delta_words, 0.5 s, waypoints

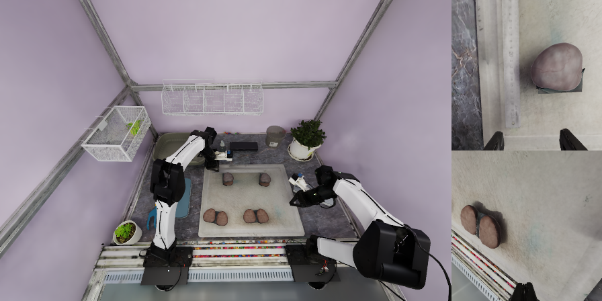R 308 689 246, -53 85 1, 82 52 25, 0. L -51 692 454, 33 95 -2, 1 -2 -100, 48. Camera 795, 0 77 63, 100 1 0

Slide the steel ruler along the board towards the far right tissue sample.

R left 3 up 12 near 3 tipaway 2 tipleft 1 L up 1 tipaway 0
